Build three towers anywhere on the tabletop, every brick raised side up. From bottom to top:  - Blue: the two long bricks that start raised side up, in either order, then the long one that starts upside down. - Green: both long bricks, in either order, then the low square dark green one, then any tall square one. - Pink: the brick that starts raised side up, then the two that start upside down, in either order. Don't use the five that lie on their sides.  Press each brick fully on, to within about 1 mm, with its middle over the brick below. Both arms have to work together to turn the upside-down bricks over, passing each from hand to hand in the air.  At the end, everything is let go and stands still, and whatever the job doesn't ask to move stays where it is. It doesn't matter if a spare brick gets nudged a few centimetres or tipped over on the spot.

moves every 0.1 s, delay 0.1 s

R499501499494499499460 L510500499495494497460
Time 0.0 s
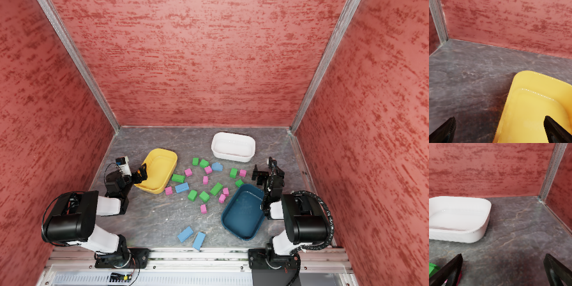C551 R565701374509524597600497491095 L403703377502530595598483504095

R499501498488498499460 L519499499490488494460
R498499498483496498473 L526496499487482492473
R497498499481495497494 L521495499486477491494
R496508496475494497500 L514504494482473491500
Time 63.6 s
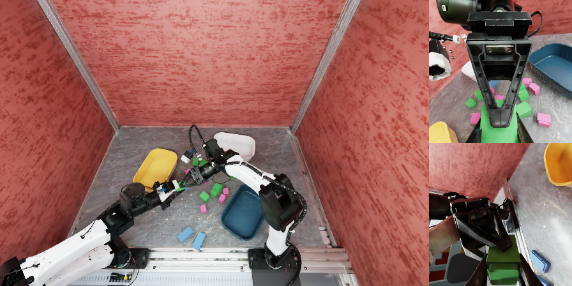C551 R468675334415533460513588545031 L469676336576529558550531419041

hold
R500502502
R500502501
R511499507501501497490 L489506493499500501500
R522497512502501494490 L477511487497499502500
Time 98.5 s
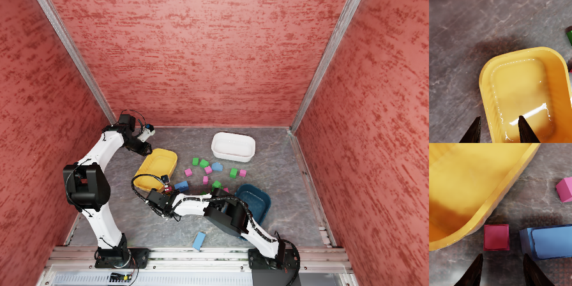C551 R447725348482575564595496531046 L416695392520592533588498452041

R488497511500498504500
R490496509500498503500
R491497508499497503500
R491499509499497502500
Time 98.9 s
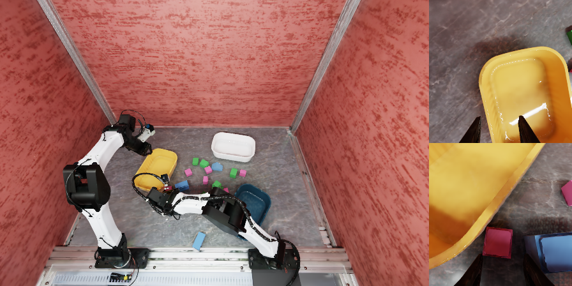C551 R446726350481574564595498531046 L416695392520592533588498452041

R490499510499497502500
R491498509500498502500
R492496507500498502500
R493495505499498502500
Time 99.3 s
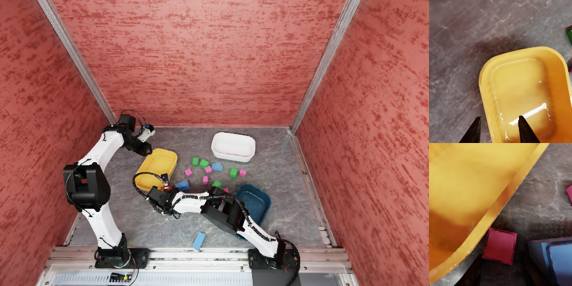C551 R445728351481574564595498531046 L416695392520592533588498452041

R493495505499498502500
R494495505
R494495505
R495495504
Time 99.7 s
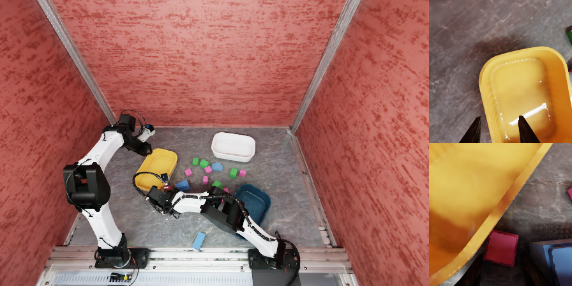C551 R445727352480574564595499532046 L416695392520592533588498452041

R496497502
R497499500
hold
hold
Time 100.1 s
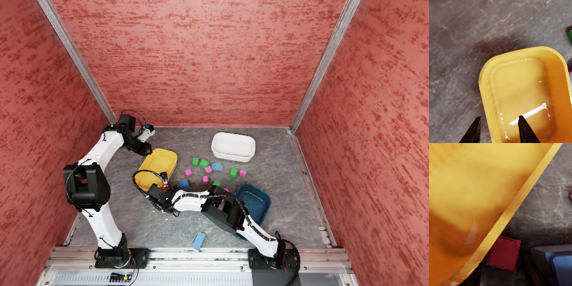C551 R444727352478575563594500533046 L416695392520592533588498452041

hold
hold
R500486500501498500500
R501474500501496500500
R501471500501489500500
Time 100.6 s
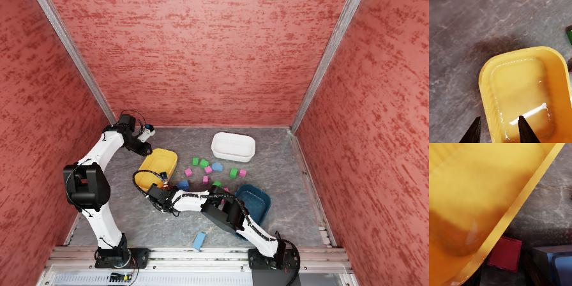C551 R444727352478575563594499534046 L416695392520592533588498452041

R502469501501482501500
R503468501501477502500
R502471501501474502500
R499474500502472503500
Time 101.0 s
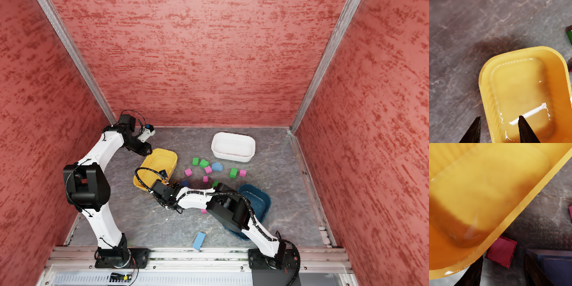C551 R445723353470576558588498548046 L416695392520592533588498452041

R499477498502471503500
R499477497502470504504
R499475498502470504500
R499475498502469505500
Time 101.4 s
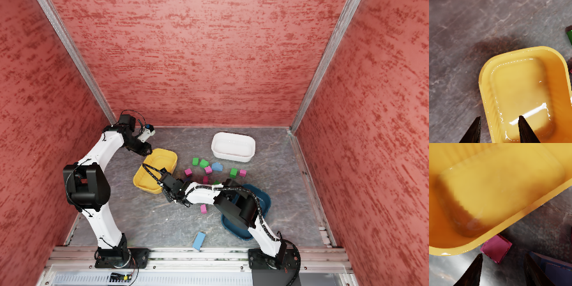C551 R447721354458577547573498568048 L416695392520592533588498452041

R499475496502469505500
R501477495502469504500
R501478493502469504500
R503479492502468504500
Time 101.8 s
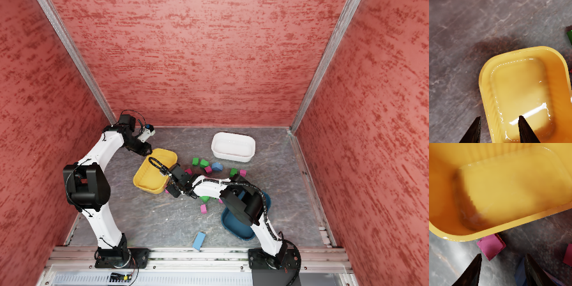C551 R449719357446577534553499585049 L416695392520592533588498452041

R504479491502468504500
R505479491501468503500
R504477490501468504500
R503479490500468504500
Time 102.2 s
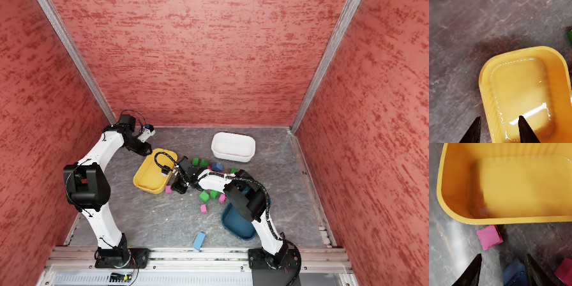C551 R451717358438576519528498596049 L416695392520592533588498452041

R506487488499468502500
R505494486498476501500
R505506483496481499500
R505513481495485498500
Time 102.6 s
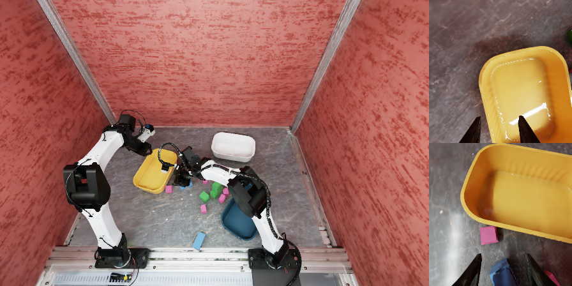C551 R452711360433574505502495600049 L416695392520592533588498452041

R504513484495486499500
R504509488495488500500
R504504490496492500500
R503501491496494501500
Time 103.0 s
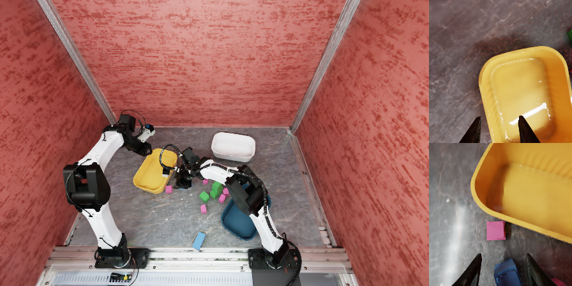C551 R452715358434575498492496600049 L416695392520592533588498452041

R502500489496496501500
R501499490495497501500
R502500490495498500500
R502500491495498500500
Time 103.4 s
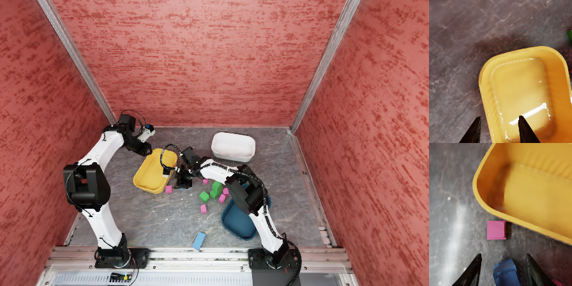C551 R452715358433575497491496599049 L416695392520592533588498452041

R502500492496498500500
R502500494497499500500
R501499497
hold
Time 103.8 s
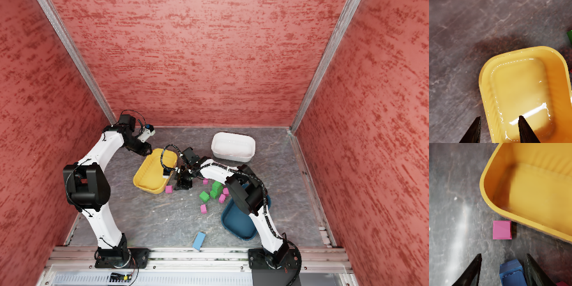C551 R453715356433574493489499599049 L416695392520592533588498452041

hold
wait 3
R492508500
R486515499
R482520499
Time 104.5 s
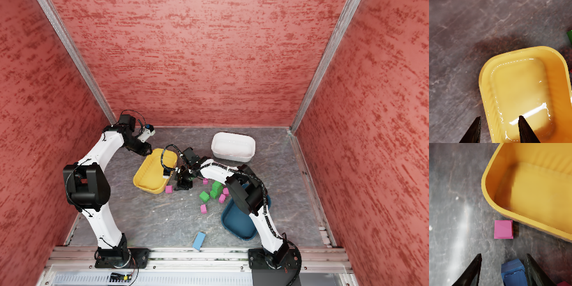C551 R453716356434574493489500599049 L416695392520592533588498452041

R481521499
R481517499
R483514501
R486514501
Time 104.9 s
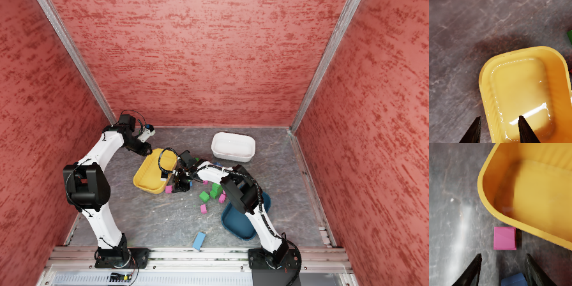C551 R449721355433574491488501599049 L416695392520592533588498452041

R488514502
R490514502
R490515502501503499500
R491516502501503498500
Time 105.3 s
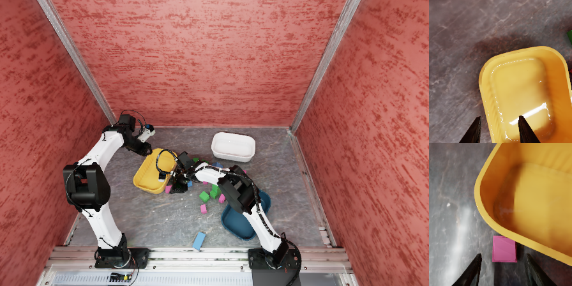C551 R446722355432573492487500599049 L416695392520592533588498452041

R493515501501503498500
R493510502
R494505503
R494505502
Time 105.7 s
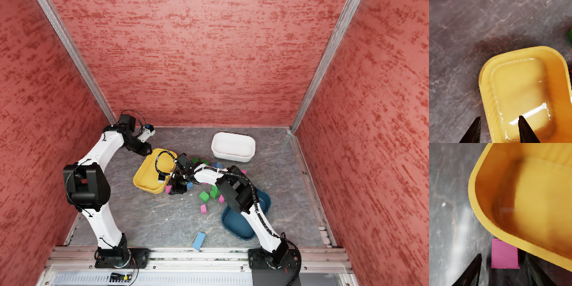C551 R445725354433574491488501599049 L416695392520592533588498452041

R494505502
R494505502
R495505502
R498504502
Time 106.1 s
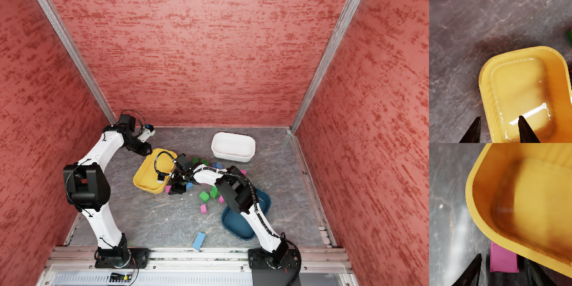C551 R444725355433574493489500599049 L416695392520592533588498452041

R500503501
R502503501
R502502500
R502502500
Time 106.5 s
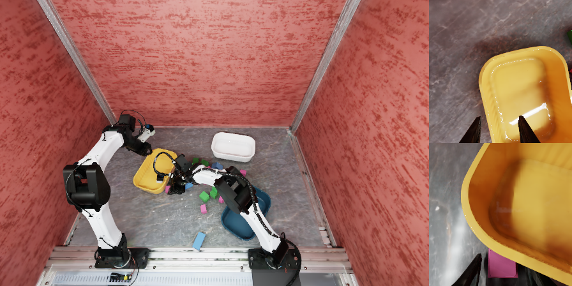C551 R443726355433574494490499599049 L416695392520592533588498452041

R502502499
R501502499
R501502499
R501502499
R501502499
R501502499
R501502499
R501502499
R501502499
R501502499
R501502499
R501502499
R501502499
R501502499
R501501499499499500460
R501501499499499500460
R501501499499499500469
R501501498499499500470
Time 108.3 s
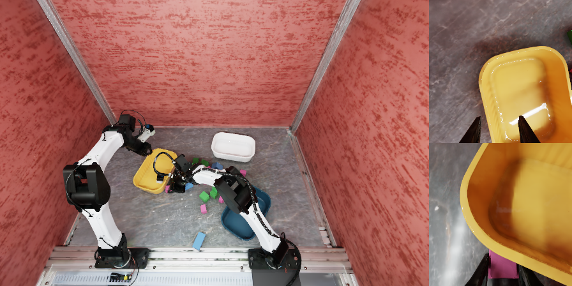C551 R443726355433574494490499599031 L416695392520592533588498452041

R501501498499499500470
R509487499
R517472500
R527460489499500499490
R533447480500502500490
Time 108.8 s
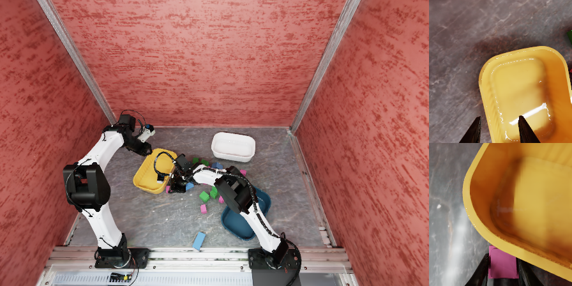C551 R445726354434575493490501599031 L416695392520592533588498452041

R525449468502502502490
R511454465505502505490
R502467466505503506490
R496478464505504506490
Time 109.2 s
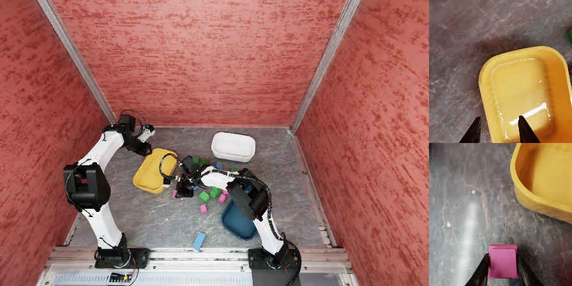C551 R456718341438578490490505599031 L416695392520592533588498452041

R495480467506505507490
R493476472507506508490
R491473474508506509490
R489473474508507510490
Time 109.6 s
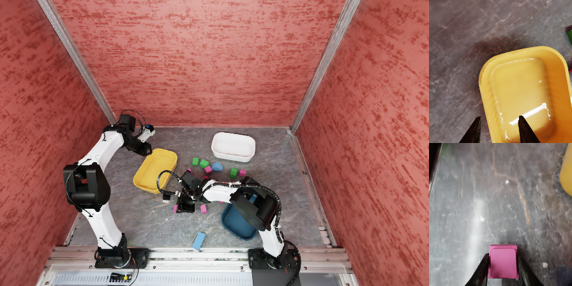C551 R458722327440579489491507599031 L416695392520592533588498452041

R490476475507507510490
R490476488507507510490
R488481497506507510490
R487485502506506510490
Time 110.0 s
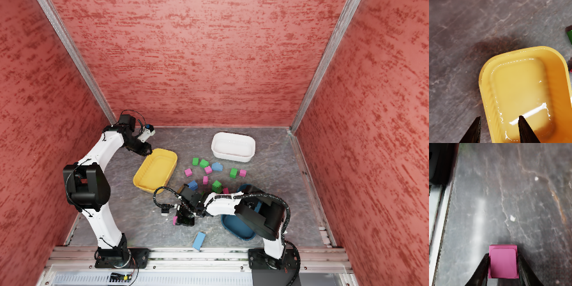C551 R459723315440580491493506600031 L416695392520592533588498452041

R489489500506505510490
R488489498506504510490
R488489502506504510490
R488490506505504509490
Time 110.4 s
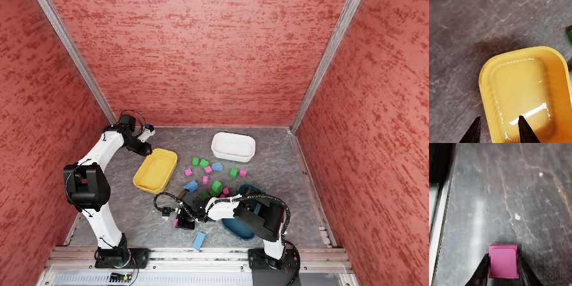C551 R459725313438578495496503600031 L416695392520592533588498452041

R490492507504503507490
R491495507504503506490
R492495506503502505490
R494498505503502505490
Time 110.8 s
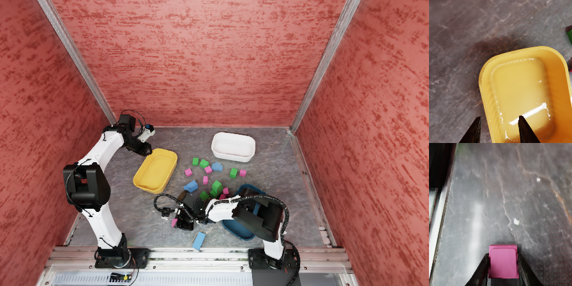C551 R457726314436576496497502600031 L416695392520592533588498452041

R496501504503502504490
R497501504502502503490
R499501503502502502490
R500500502
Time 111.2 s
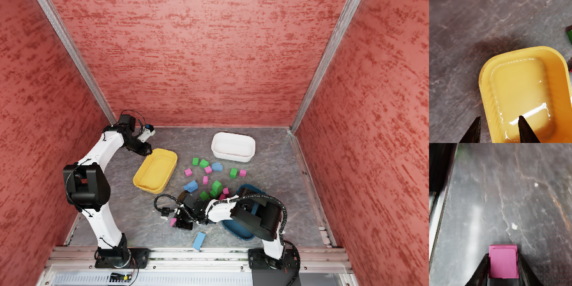C551 R456726314433574497497500600031 L416695392520592533588498452041

R501500502
R501500502
R501501502
R501500502
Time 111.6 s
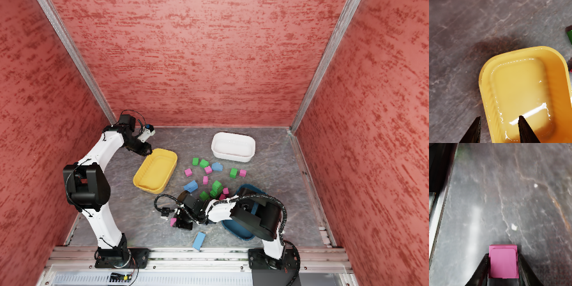C551 R456726314433574498497500600031 L416695392520592533588498452041

R502501502
R502501502
R502501502
R502501501
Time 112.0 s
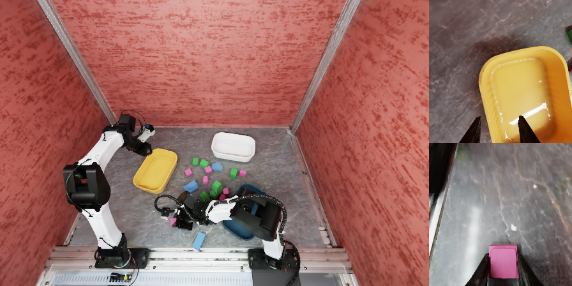C551 R455726315432573498497500600031 L416695392520592533588498452041

R502500501
R501497501500501499524
R501493500500499500524
R501493500500499500523
